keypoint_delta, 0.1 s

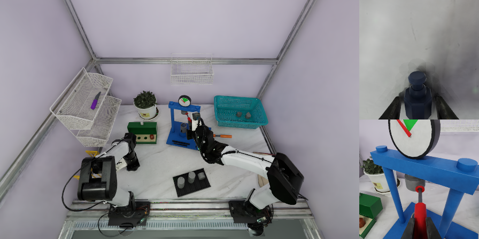R 63 627 491, -29 20 94, 96 1 29, 14. L -268 853 337, -6 100 -2, -47 -1 88, 41. Camera 869, 0 77 63, 100 0 0

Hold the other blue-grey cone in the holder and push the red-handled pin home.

R500500500514500504486500496 L500500500504499492496499508
